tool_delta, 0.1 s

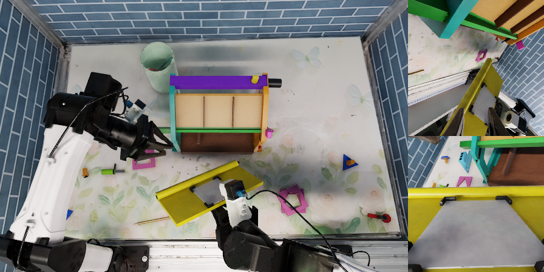R 18 648 -6, -54 67 51, 84 38 39, 14. L -108 610 133, 74 66 -15, 65 -65 39, 28. Camera 868, -2 97 26, 100 2 0

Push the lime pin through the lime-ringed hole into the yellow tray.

R479520554472510503486 L523435483511516469499
